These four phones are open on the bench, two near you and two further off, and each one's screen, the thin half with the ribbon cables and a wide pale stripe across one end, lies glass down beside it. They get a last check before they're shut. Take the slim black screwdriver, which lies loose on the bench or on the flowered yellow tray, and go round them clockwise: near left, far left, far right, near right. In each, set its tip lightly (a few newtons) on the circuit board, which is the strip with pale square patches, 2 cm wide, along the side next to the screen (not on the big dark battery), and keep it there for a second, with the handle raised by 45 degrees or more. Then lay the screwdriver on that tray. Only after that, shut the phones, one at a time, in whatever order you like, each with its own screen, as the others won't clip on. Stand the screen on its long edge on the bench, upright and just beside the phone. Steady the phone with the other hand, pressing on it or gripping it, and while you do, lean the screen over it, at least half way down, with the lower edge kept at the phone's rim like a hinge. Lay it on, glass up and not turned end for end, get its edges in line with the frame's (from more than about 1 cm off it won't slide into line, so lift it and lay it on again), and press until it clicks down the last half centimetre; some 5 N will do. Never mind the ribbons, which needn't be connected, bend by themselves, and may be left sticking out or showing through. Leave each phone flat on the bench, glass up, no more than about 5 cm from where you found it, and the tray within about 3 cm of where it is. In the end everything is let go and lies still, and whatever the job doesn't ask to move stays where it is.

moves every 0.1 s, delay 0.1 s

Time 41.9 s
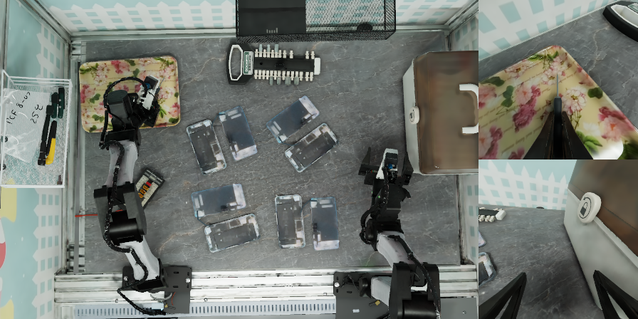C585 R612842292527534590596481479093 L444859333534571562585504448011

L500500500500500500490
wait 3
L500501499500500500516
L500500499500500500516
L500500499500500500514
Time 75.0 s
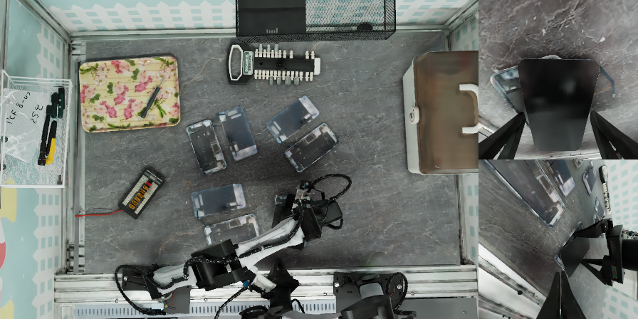C585 R529852215502563577545430556000 L546861237503600498597496476092

L500500500500500500500
hold
hold
hold
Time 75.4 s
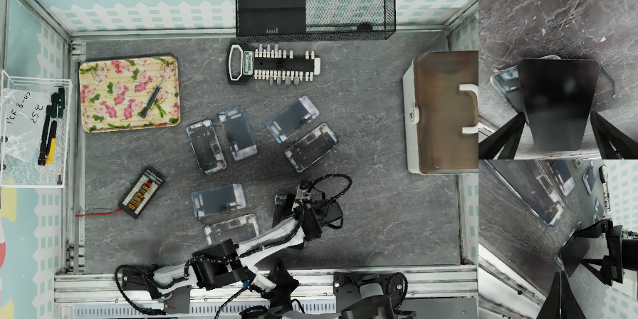C585 R529852215502563577545430556000 L546861237503600498597497476092

L500500500500500500473
L500500500500500500473
L501497500500500499485
L502494501501500498489
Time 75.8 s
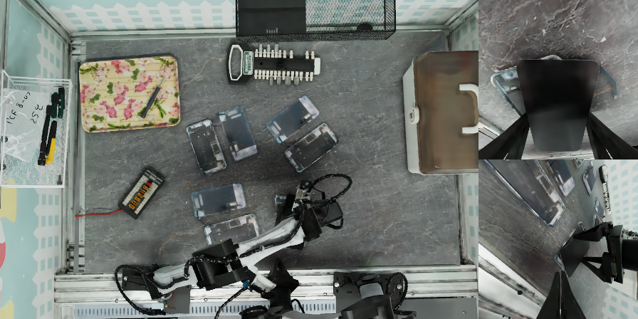C585 R529852215502563577545430556000 L546861237503600498597497476077

L507478502502500494489
L512461505504500489489
L520452508505493485490
L527446511506486482490
L518457509503479485490
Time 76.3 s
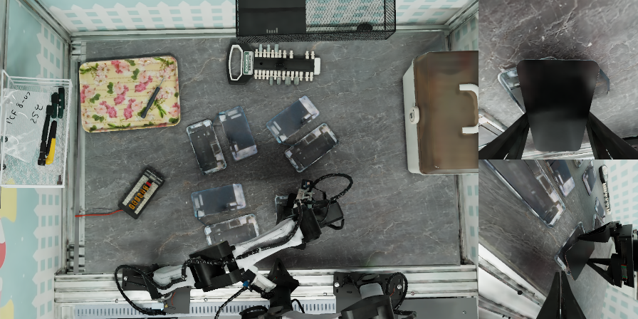C585 R529852215502563577545430556000 L548856238508600500597492478077

L503472504500474490490
L490491499498479497490
L484504497497485501490
L484514497497490504490
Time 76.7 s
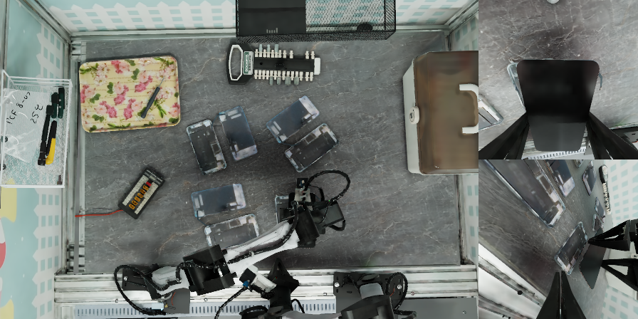C585 R529852215502563577545430556000 L549851238513599503599487496077

L484520497497494506490
L487519498497495505490
L489520499497496505490
L492517500498497504490
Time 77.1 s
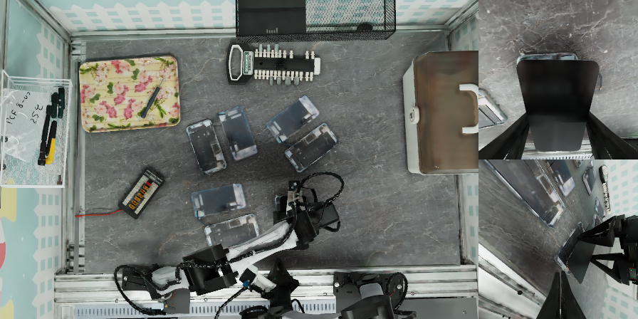C585 R529852215502563577545430556000 L544856237507600500600493500077

L495512501498497503490
L497507501499497502490
L497505502499497501490
L497504502499497501490
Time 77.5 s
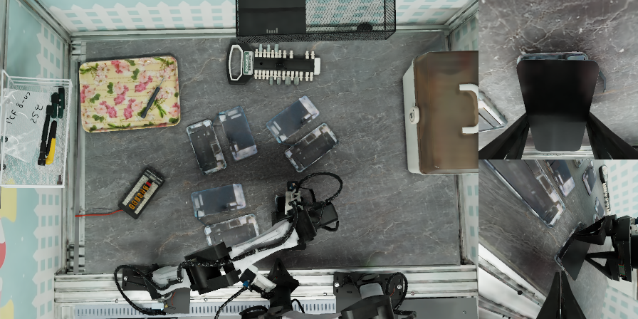C585 R529852215502563577545430556000 L543858236505600499600495500077

L497504502499497501490
L498504501
L498503500
L499502499
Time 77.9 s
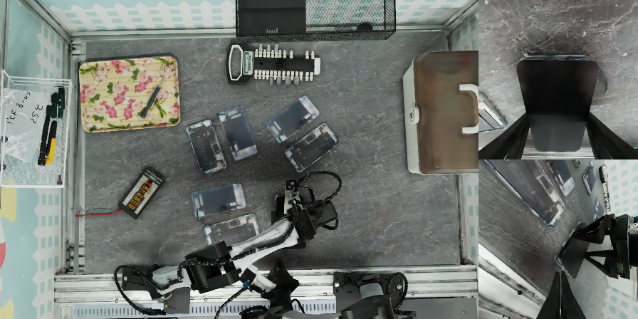C585 R529852215502563577545430556000 L543859237504600499600496502077

hold
hold
L499501499500500500516
L499501499500500500516
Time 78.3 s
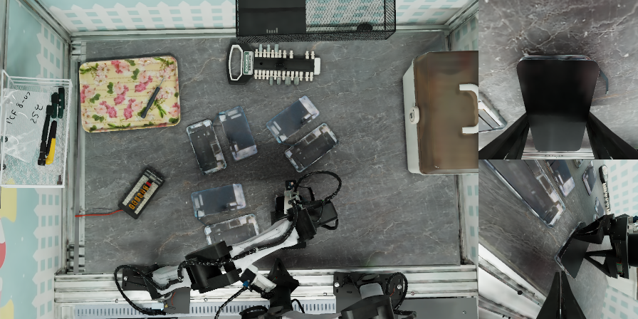C585 R529852215502563577545430556000 L543859237504600499600496503078

L499500499500500500512
L502498500
L502498500
L502498500
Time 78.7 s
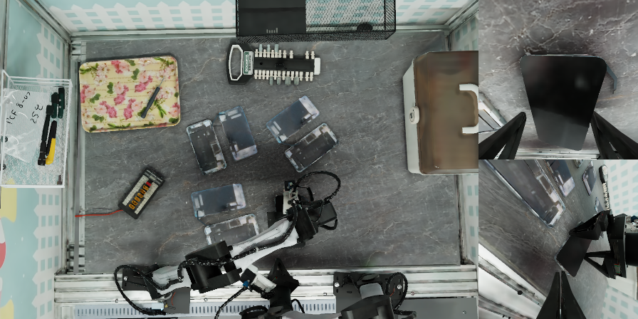C585 R529852215502563577545430556000 L542860237503600499600497503091

L503496501
L503494501501500498500
L500478500
L497463498501501497500
L522446504503503481500
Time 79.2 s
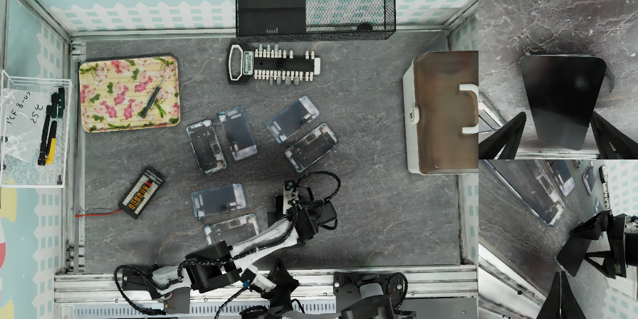C585 R529852215502563577545430556000 L542859236503600499600497503091

L548433511505505465500
L548440512505507455480
L537455511503508453480
L516476506501508459460
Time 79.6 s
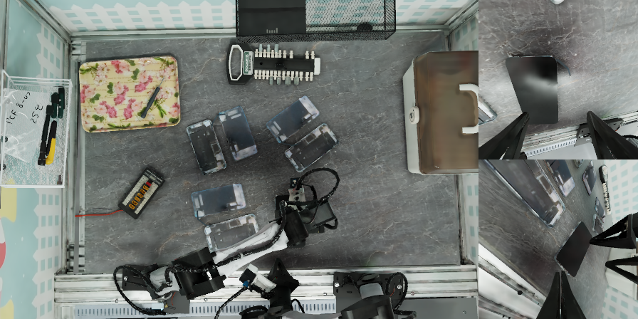C585 R529852215502563577545430556000 L549846238529596501596471502077

L511484505500508462466
L506493502500506472460
L501499500500505481466
L502502498500504489471
